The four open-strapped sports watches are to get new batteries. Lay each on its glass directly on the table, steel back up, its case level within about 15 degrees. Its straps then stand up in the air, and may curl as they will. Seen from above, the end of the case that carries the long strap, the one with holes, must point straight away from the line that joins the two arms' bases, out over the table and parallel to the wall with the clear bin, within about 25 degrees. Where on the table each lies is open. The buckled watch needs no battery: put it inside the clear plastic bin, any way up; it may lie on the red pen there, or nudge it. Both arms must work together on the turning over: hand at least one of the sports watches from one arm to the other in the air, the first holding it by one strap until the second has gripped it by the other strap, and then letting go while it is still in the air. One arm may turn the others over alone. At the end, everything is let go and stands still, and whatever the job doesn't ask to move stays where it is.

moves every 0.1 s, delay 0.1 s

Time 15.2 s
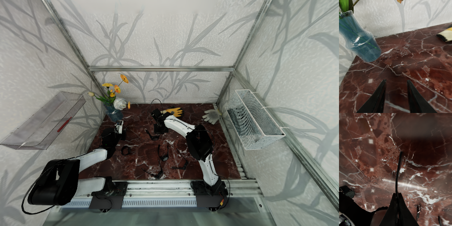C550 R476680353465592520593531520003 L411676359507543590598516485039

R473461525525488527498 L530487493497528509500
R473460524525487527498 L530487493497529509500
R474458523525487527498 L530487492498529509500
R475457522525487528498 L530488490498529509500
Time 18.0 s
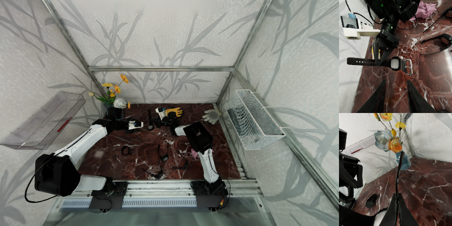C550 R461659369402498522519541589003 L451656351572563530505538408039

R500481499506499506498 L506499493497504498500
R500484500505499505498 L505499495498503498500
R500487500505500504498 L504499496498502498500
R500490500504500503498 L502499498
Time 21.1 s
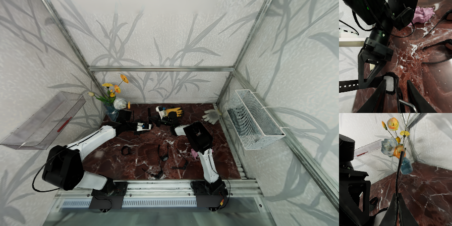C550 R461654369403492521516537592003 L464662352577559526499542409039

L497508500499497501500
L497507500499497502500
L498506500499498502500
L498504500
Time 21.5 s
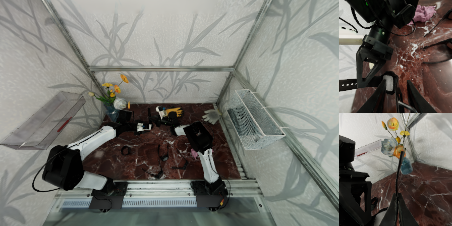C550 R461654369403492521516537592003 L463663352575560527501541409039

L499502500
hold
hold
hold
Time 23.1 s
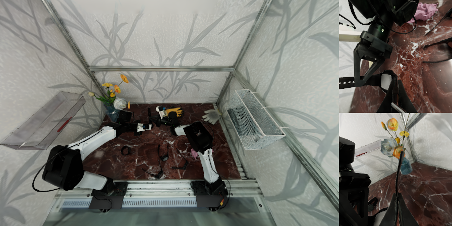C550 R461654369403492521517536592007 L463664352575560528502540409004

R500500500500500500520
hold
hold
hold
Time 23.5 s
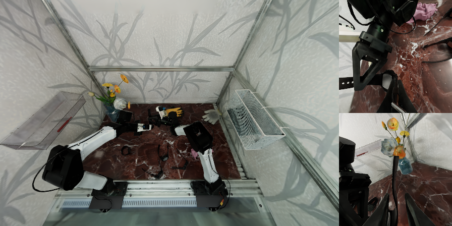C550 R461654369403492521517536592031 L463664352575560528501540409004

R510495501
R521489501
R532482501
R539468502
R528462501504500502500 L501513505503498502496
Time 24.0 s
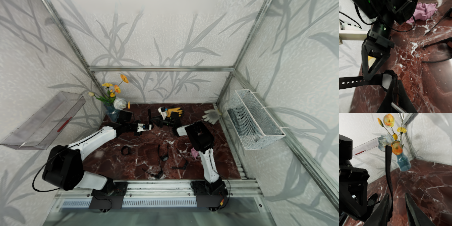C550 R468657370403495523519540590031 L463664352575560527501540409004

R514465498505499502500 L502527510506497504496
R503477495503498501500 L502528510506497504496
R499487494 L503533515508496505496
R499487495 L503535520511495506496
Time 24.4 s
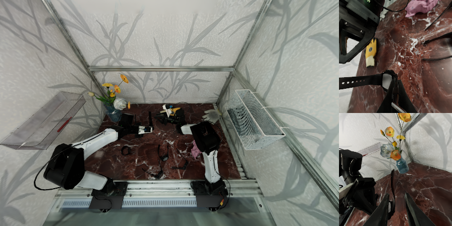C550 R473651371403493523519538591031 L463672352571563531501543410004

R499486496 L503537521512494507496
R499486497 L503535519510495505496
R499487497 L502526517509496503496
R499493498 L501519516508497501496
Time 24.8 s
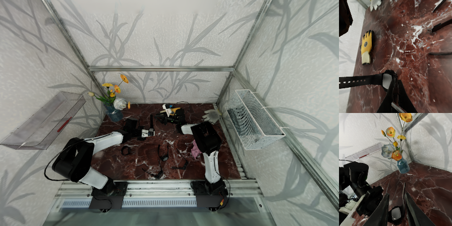C550 R473648370403493522518537591031 L463684355566566537501548413004

R499498500 L502515513507498500496
L503511510505499500496
L503511507504499499496
L503510506
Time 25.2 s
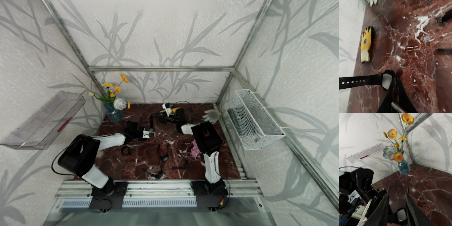C550 R473647370403492522517537591031 L463688357565565541502552415004

L502512505
L502513504
L502513504
L502513504
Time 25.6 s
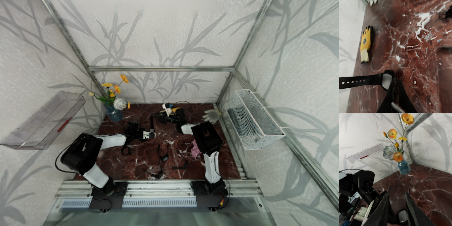C550 R473647370403492522517537591031 L463690357565564541502553415004

L502510504
L502507503
L502504503
L502504503
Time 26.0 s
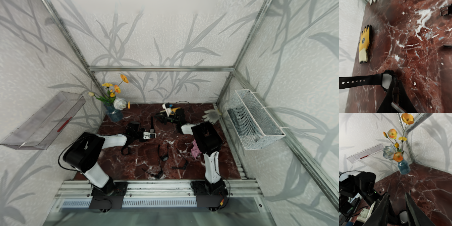C550 R473647370403492522517537591031 L463692358565564542502553416004

L501505502
L501505502
L501504501
L501503501
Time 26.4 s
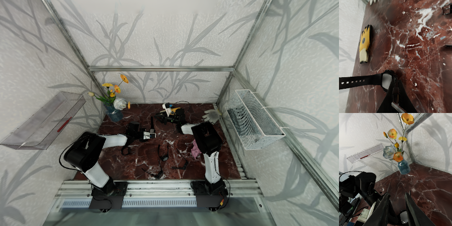C550 R473647370403492522517537591031 L463692358565563542502554416004

hold
hold
hold
hold
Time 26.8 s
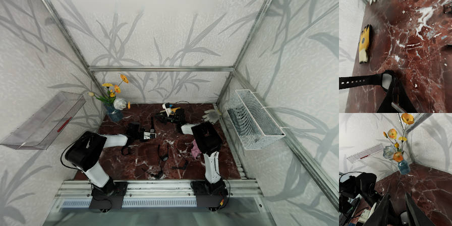C550 R473647370403492522517537591031 L463693358565563542502554416004

R510505490497503494500 L500500500499500500540
R519509479493507487500 L500500500499500500540
R519508479494506488500 L500500500499500500530
R523501476495508487500 L488492494499500500506
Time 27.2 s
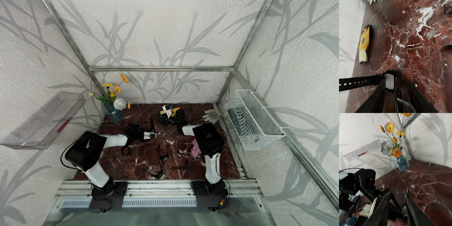C550 R475650365403502524523541588031 L463693358565563542502554416044

R526505476494509484500 L477484488
R523514478493508485500 L478484487
R526515476492509483500 L476479486498498501500
R529519473491510481500 L478481484496496502500
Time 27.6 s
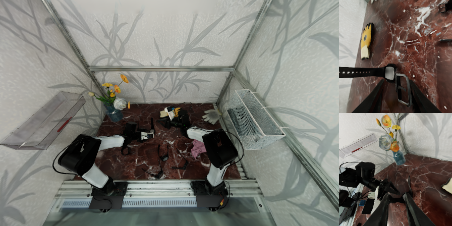C550 R481649360406514532535540585031 L458689357564563544504554416046

R525520476491508484500 L482488483495497503500
R527518473491508483500 L484491484492492504500
R529520471490508481500 L485494484488487505500
R524521473491507483500 L487496486489487504500
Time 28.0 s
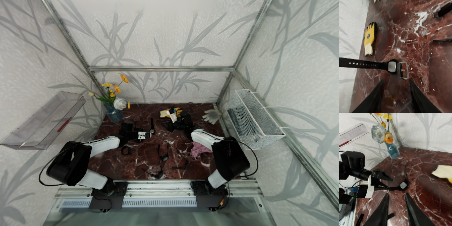C550 R488653353413532538548540578031 L453685353559567545508550414046

R527519470491507482500 L489490483487486503500
R530522467489508480500 L490486480485485502500
R527522471490506483500 L492487483488487501500
R530521468490507482500 L494484481486487500484
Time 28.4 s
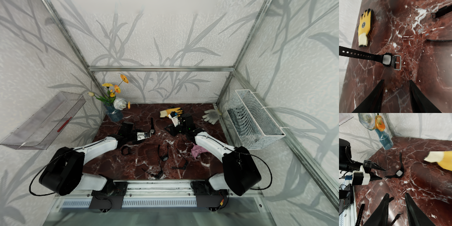C550 R494655346422547540559536572031 L451683347553573543518540410046

R533523466489507480500 L494485477483486499484
R528521470490506483500 L495487480485489500491
R531520468489506482500 L497486479484489499500
R534522465488507480500 L499487477482488498500
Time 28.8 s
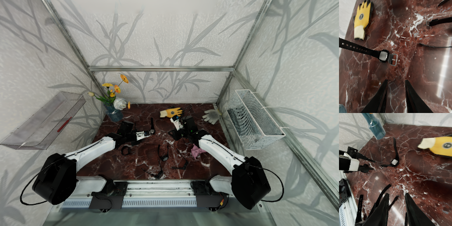C550 R501658339432562541568532566031 L450680341549578538528527408031

R529519469490506483500 L500489480485490499500
R531516467490506482500 L503488481485489498500
R535516466489507480500 L504488481483489498500
R531514470490506483500 L504489484485490498500
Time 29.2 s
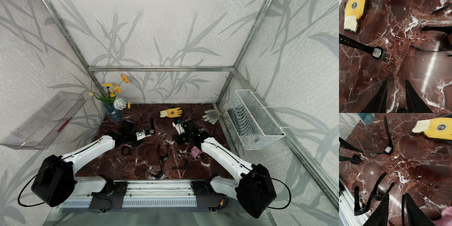C550 R508663331447576537576525560031 L452679336547583530537512408031

R533512469490507482500 L506490485484490499500
R536510468491507481500 L509495483481489499500
R531507472492507484500 L508497484483491499500
R534506470492508483500 L509497484481490500500
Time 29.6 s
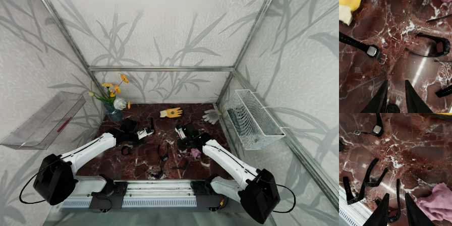C550 R516667322462587532582515555031 L455676332546586523546499411031

R536507468490508481500 L511497483480489500500
R531505472492507484500 L511496486483491500500
R523502481494506489500 L513497484481490500500
R515500489497505494500 L514498483478489501500
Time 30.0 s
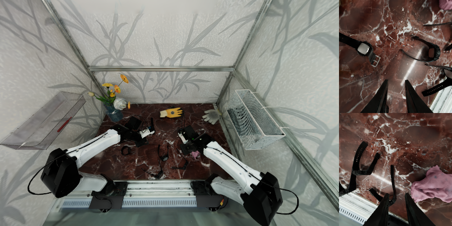C550 R523670315477594526586507551031 L459676329544589514554487417031

R509498494499504497500 L519499483476488502500
R506497495500503499500 L520500482474487503500
R505497496 L520501481474486505500
R504497496 L519502481474485507500
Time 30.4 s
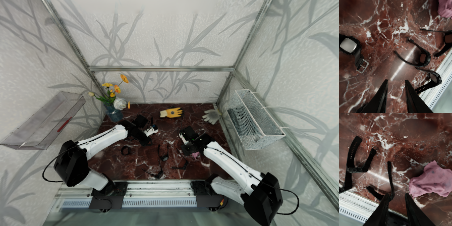C550 R525670315479594526587506550031 L466677326541591500564472428031

R503498497 L519503481475484508500
R502500497 L519503481475484509500
R501501498 L518504482475483510500
R501501499 L518504483476482511500
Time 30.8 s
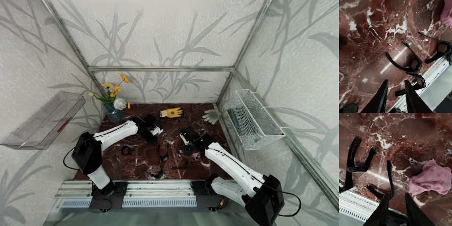C550 R525669314480594526587506548031 L475679323535593487575464444031

L517503483477481512500
L517501483478481513500
L517499485479480514500
L517498486480479514500
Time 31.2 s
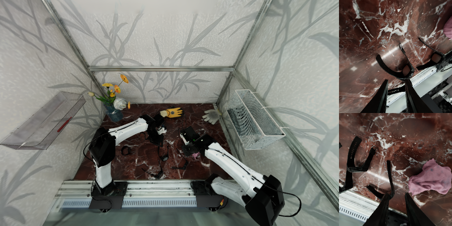C550 R525669314480594526588506548031 L483681322530593478585463462031

L514498486481479514500
L511497485483481514500
L507496486485484513500
L501496486488489510500
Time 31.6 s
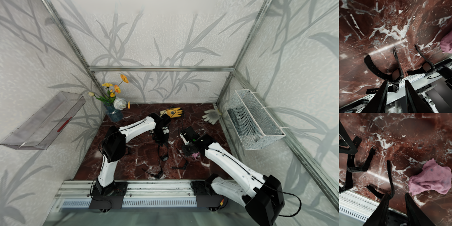C550 R525669314480594526588506548031 L492681321526592471594469485031

L499496487488491509500
L498497487489492509500
L501497489489492509500
L501498488489493509500
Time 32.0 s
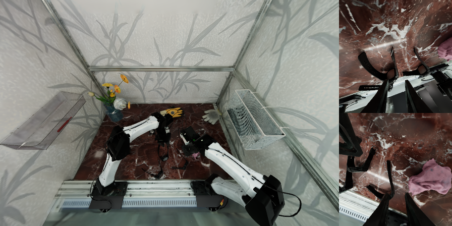C550 R525669314480594526588506548031 L494681320524592468596473494031

L501497487489493508500
L499497487489493508500
L495497487491495507500
L493496488492497506500
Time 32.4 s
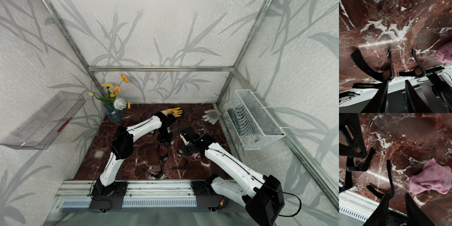C550 R526669314480594526588506548031 L497681320523591466597476501031

L492496489493499505500
L493497490494499504500
L493497490494500504500
L493498491495500504500
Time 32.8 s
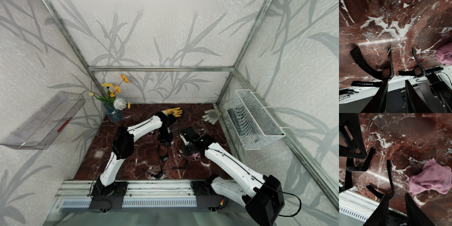C550 R526669314480594526588506548031 L497680319522591464598478503031

L495499493496500503500
L496499495
L498499498
hold
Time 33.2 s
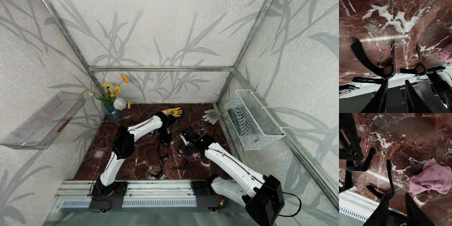C550 R526669314480594526588506548031 L495680317519590460598481504031

hold
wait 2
L502513499499498501500
L503523496498497502500
L503525496498496503500
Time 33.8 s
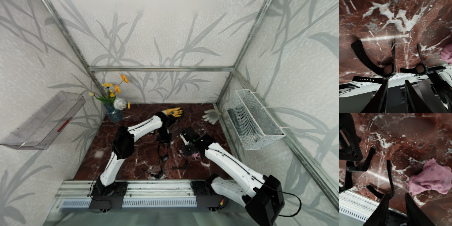C550 R526669314480594526588506548031 L495681317519590460598482505031

L503528495498497503500
L504525497
L504522498
L504520498500498500500
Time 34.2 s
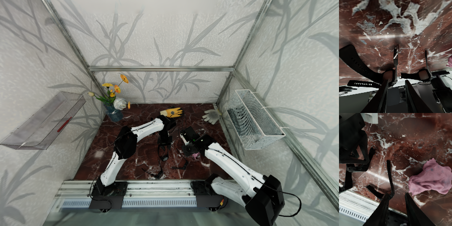C550 R526669314480594526588506548031 L496687315517589458599485507031

L504518499
L503516499500499501500
L502514498
L502514498
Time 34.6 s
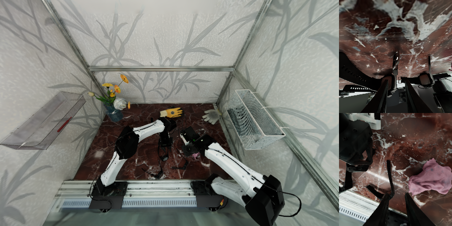C550 R526669314480594526588506548031 L497691314517589458599485508031

L501514498
L501514498
L500512498
L500509499
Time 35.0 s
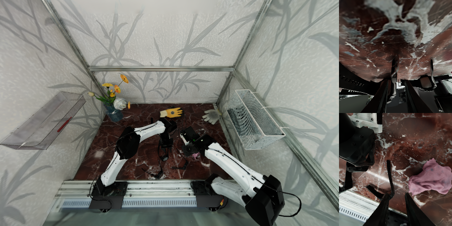C550 R526669314480594526588506548031 L497693314517589458599485508031

L499507499
L499506499
L498506499
L498506499
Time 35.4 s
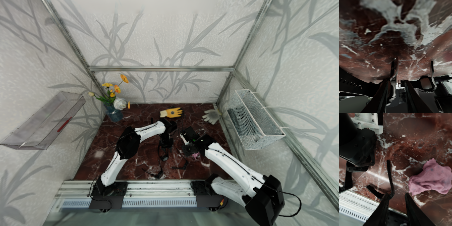C550 R526669314480594526588506548031 L497694314517589458599485508031

L499505499
L500503500
hold
hold
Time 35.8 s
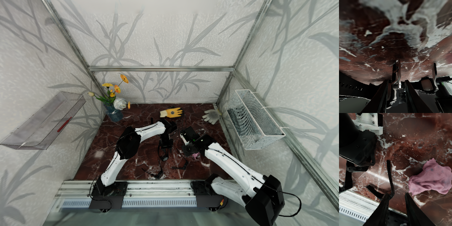C550 R526669314480594526588506548031 L497695314517589458599485509031

hold
hold
hold
L499500500499500501468
L499500500499500501468
